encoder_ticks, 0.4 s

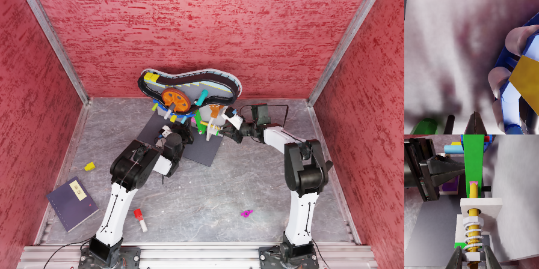R joints 10 120 81 -7 -48 -37, 482 -97 111, 34 80 -49, 92 -39 0, 22. L joints -28 136 66 69 -13 -111, 532 51 102, 96 -30 0, 10 33 94, 0. Camera -132 21 962, 57 -3 -82, -1 -100 3
2161,3415,2967,1971,1501,1625,22,1725,3590,2802,2832,1906,787,0

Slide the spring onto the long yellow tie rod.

2166,3418,2967,1982,1508,1628,0,1725,3590,2802,2833,1906,787,0
